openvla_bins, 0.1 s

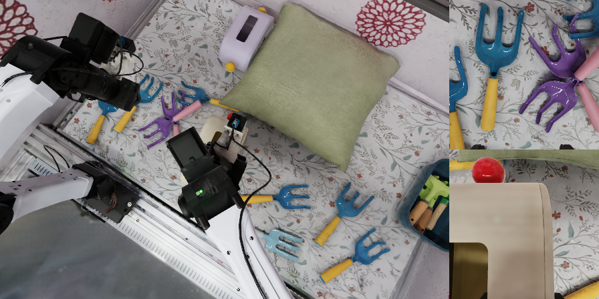R 6 16 585, 21 -25 94, 91 40 -10, 38. L -248 -137 615, 8 -2 100, 92 37 -7, 50. Camera 756, 0 -20 -98

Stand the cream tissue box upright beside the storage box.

138 133 127 127 127 129 0 128 128 128 128 128 128 147
